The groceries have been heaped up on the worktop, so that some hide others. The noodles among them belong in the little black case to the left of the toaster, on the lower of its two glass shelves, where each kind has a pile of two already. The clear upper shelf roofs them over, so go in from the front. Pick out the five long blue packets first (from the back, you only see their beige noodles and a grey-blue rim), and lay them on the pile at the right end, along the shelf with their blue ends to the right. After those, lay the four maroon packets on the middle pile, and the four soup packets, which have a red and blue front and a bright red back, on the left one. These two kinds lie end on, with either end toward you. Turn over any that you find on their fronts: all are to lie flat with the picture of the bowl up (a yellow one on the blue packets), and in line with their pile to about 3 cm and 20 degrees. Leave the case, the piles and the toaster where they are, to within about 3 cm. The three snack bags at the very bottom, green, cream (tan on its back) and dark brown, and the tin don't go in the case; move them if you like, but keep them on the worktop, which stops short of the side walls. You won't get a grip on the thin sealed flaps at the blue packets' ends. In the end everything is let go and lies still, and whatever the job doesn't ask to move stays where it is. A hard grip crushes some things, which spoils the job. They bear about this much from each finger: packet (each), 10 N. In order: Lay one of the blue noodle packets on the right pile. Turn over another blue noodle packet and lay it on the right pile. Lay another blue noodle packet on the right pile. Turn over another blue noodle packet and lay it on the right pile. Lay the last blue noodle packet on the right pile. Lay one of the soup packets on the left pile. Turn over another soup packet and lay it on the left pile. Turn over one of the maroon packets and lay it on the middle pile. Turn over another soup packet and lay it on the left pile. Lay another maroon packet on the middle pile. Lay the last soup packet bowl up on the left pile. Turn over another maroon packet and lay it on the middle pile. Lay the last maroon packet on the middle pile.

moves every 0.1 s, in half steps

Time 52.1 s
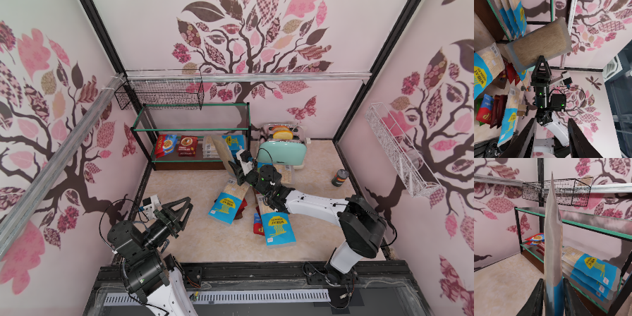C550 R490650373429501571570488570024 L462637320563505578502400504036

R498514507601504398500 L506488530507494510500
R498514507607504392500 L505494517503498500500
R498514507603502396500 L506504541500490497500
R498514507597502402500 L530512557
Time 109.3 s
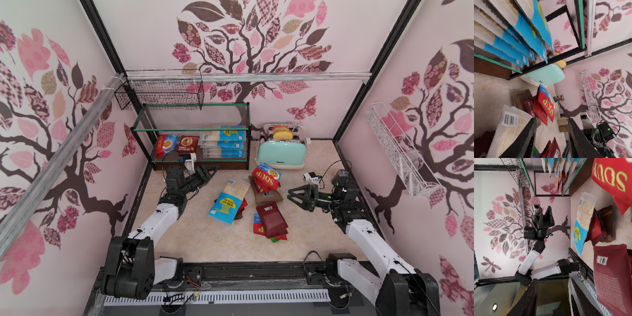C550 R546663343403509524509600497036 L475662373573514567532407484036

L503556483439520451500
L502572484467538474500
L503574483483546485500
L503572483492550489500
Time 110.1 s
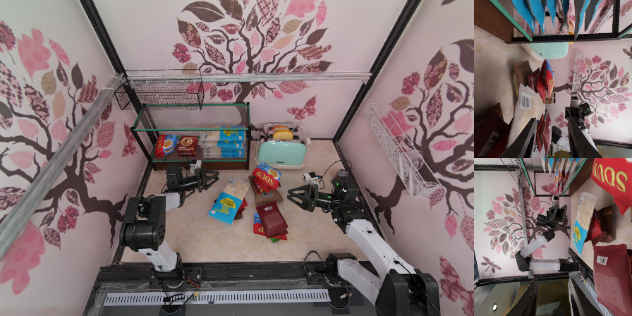C550 R546663343403509524509600497036 L475679375592511538512401499036

L496536493502526496500
L495538491496520496500
L496536487494516497500
L497528491499514499500
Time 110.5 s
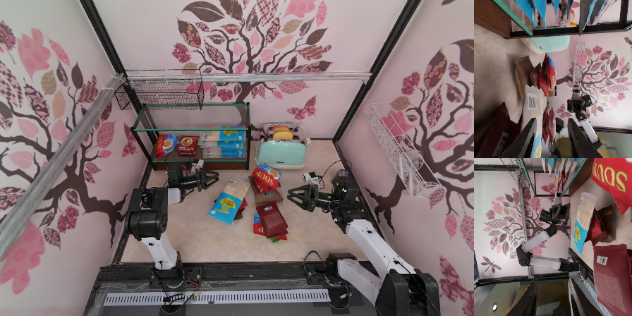C550 R546663343403509524509600497036 L474682376595509529511401496036

L494526494499514499500
L493532496494512500500
L492536494493512498500
L493538493492512500500
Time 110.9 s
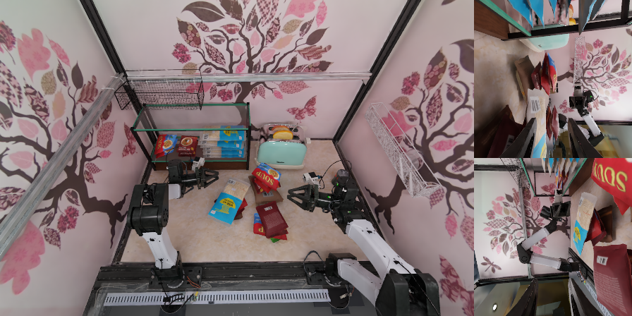C550 R546663343403509524509600497036 L474683378597508524511401491036

L495534489490508498500
L496528484490506498500
L498524480489504497500
L496522482487502498500
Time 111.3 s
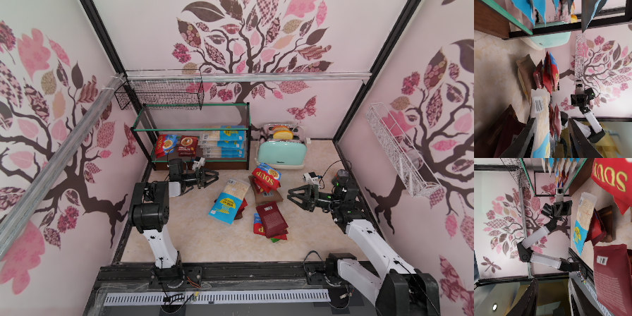C550 R546663343403509524509600497036 L474685378597508522511401490036

L496522484487502498500
L496522484487502498500
L496518487490502498500
L499514490493500498500
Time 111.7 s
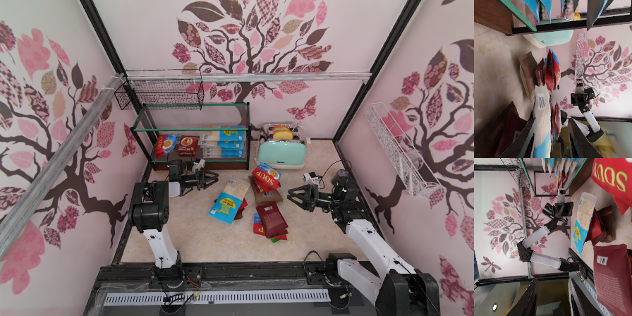C550 R546663343403509524509600497036 L473686377597509521510401493036

L499508493
L500506494
L500502497
hold
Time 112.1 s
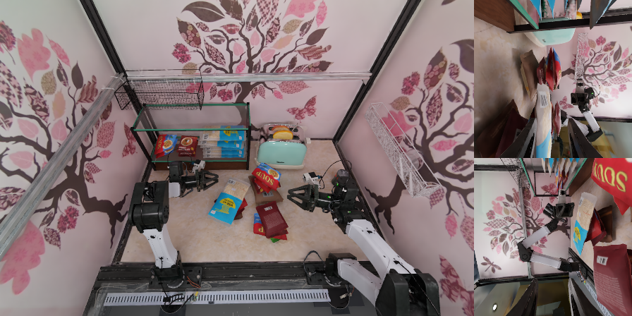C550 R546663343403509524509600497036 L473687376597509521510401495036

hold
hold
hold
hold
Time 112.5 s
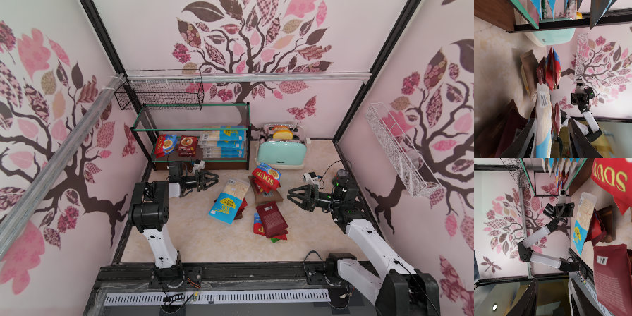C550 R546663343403509524509600497036 L473687376597509521510401495036

L504510502504500502518
L507520504508498503518
L510526504507498502510
L511528506
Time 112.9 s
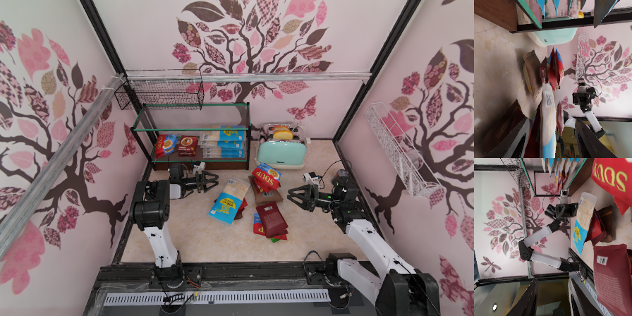C550 R546663343403509524509600497036 L473690376597508521510401494054

L511522509
L513518510504496502500
L518516507
L521514505
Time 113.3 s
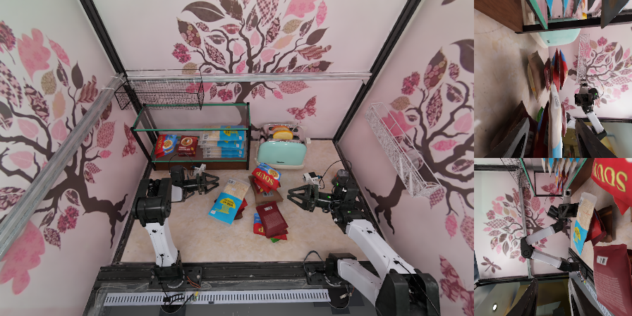C550 R546663343403509524509600497036 L474694376597508522509401494054

L527504502504496502500
L530494502506496503500
L534490498506496503500
L537490498506496503500
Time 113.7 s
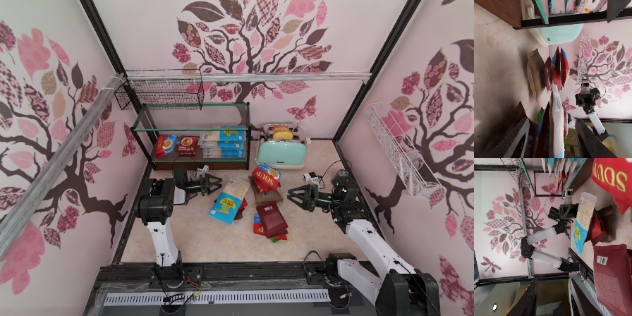C550 R546663343403509524509600497036 L477695375597508522509401494054

L538488497504496502500
L537486498504494502500
L531484501506494500500
L525486501504496502500
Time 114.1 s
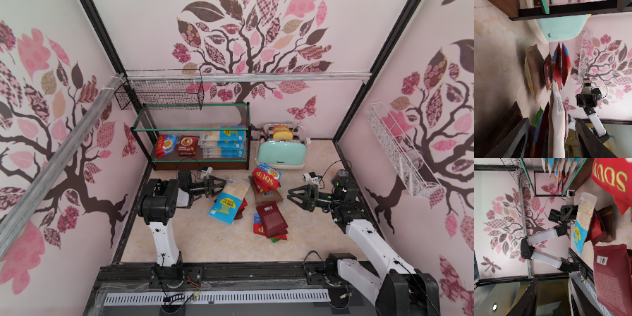C550 R546663343403509524509600497036 L482695373597508522509401495054

L523486500
L523488500501498501500
L524488496
L524488496500498500500
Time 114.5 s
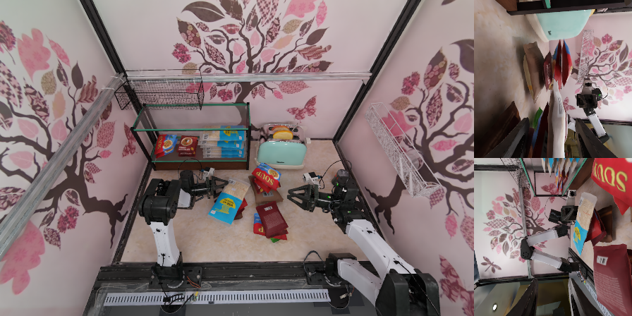C550 R546663343403509524509600497036 L485696372597508521509400498054

L520488498
L516486502
L511486506506496500500
L508486506507496502500
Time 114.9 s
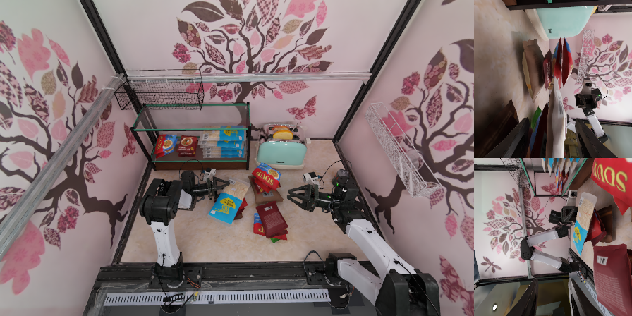C550 R546663343403509524509600497036 L486695371597508521509400499054

L508486506507498502500
L508488506507498502500
L507488504506498500500
L504488504506498500500
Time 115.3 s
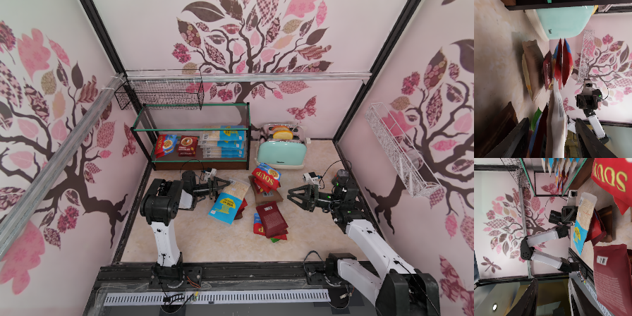C550 R546663343403509524509600497036 L487695371597509521509400498054

L501488504
L500490503
L501494501
hold
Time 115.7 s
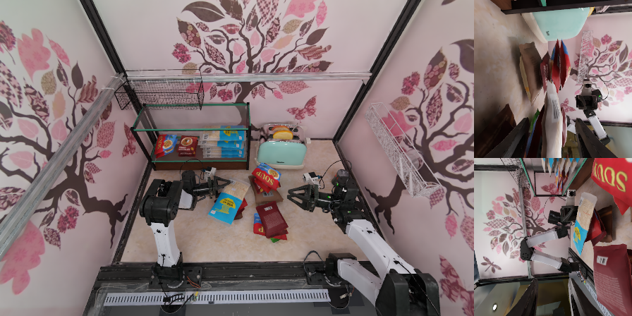C550 R546663343403509524509600497036 L487694372597508522509400496054

hold
hold
hold
L500492500500500500468
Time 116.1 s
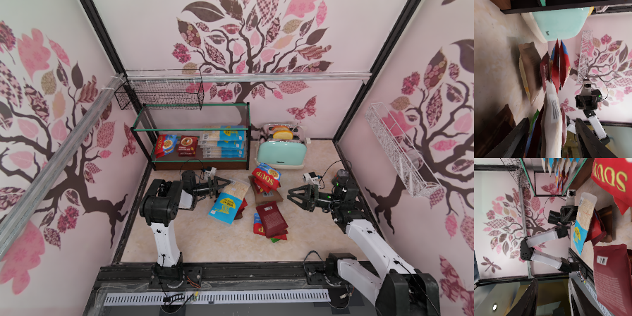C550 R546663343403509524509600497036 L487694372597508522509400496047

L500484500500500500468
L500484500500500500482
L500488500
L500494500
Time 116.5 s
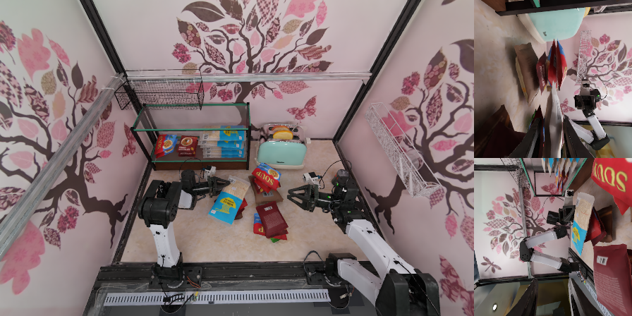C550 R546663343403509524509600497036 L487692372597508523509401495025

L500496500
L491464508493490501500
L480430517489478503500
L470414529497464500500
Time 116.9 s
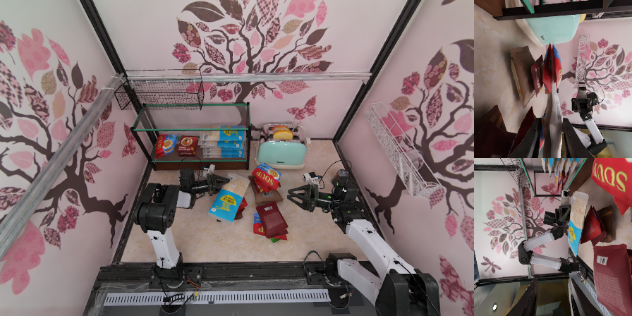C550 R546663343403509524509600497036 L486685373596508528510401495025

L464422537504456499500
L459460542497448497500
L455482546492444497500
L452484543492440497500
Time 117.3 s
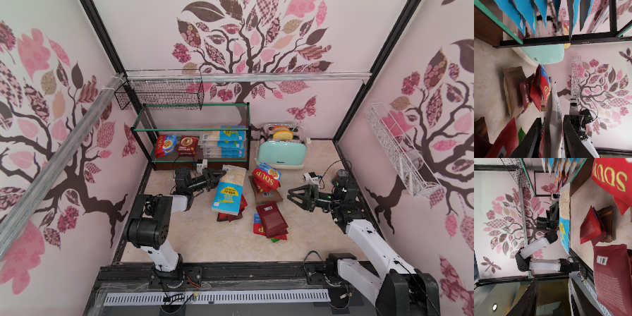C550 R546663343403509524509600497036 L482677377587508549511401497025

L451478539493438498500
L453478531494438497500
L457482527492438497500
L458488523493438496500
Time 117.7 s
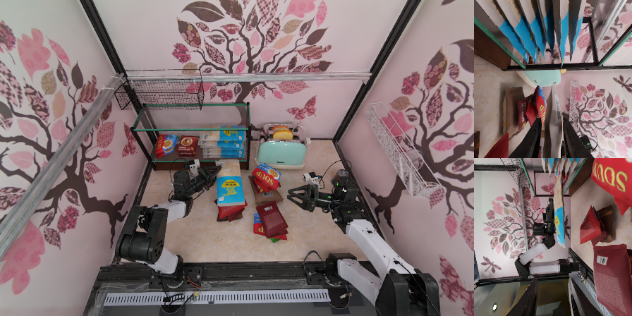C550 R546663343403509524509600497036 L477672380570508571511401501025

L456488520494438497500
L454488519494436497500
L454484516497436497500
L453478515499434496500
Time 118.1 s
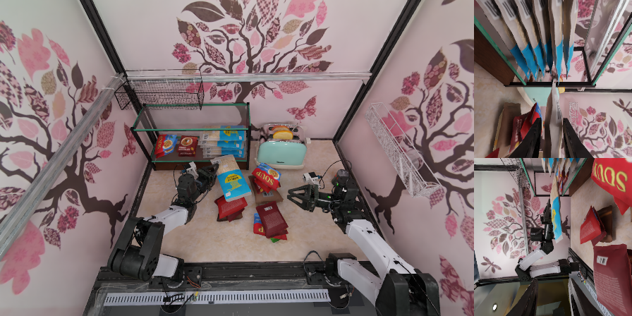C550 R546663343403509524509600497036 L474669381549508587510401504024

L450478512499434496500
L449480510499434496500
L448480506500434497500
L449480505500434497500
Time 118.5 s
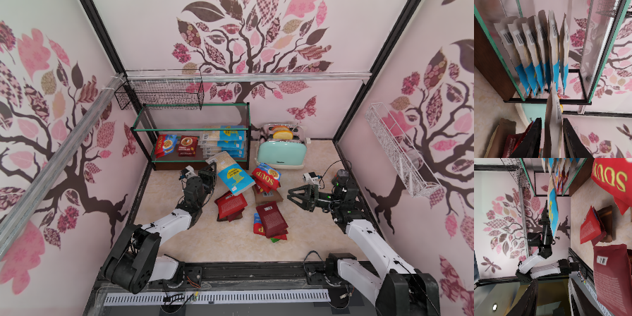C550 R546663343403509524509600497036 L471667381527509596508401507024

L449474505502434496500
L452464505506434494500
L453454503509434495500
L455454502509434495500
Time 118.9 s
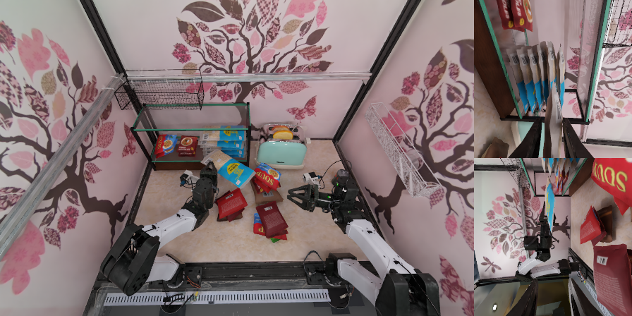C550 R546663343403509524509600497036 L468663380497507600506400508024

L456464500504434496500
L459474501503434497500
L462482498501436499500
L462484495500436500500
